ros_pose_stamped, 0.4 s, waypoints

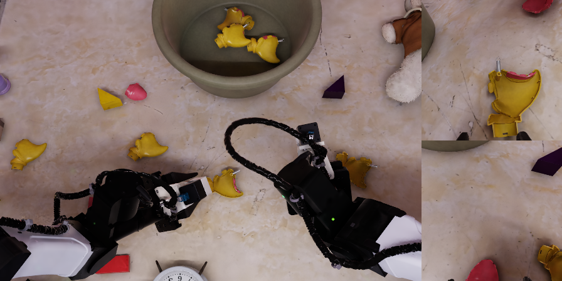R 260 -137 89, 71 3 -70, 16 -98 12, 51. L 239 65 49, 51 -71 -49, -86 -37 -36, 37. Camera -7 -1 850, 39 4 -92, 2 -100 -4
right_pose: {position: {x: 0.2599, y: -0.1373, z: 0.0894}, orientation: {x: 0.917, y: 0.096, z: 0.386, w: 0.023}}
right_gripper: {position: 0.0509}
left_pose: {position: {x: 0.2388, y: 0.0653, z: 0.0492}, orientation: {x: 0.670, y: -0.544, z: 0.488, w: 0.131}}
left_gripper: {position: 0.0369}

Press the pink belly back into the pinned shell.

right_pose: {position: {x: 0.2368, y: -0.1422, z: 0.0818}, orientation: {x: 0.974, y: 0.094, z: 0.206, w: 0.024}}
right_gripper: {position: 0.0521}
left_pose: {position: {x: 0.2395, y: 0.0647, z: 0.0498}, orientation: {x: 0.669, y: -0.543, z: 0.490, w: 0.131}}
left_gripper: {position: 0.0373}
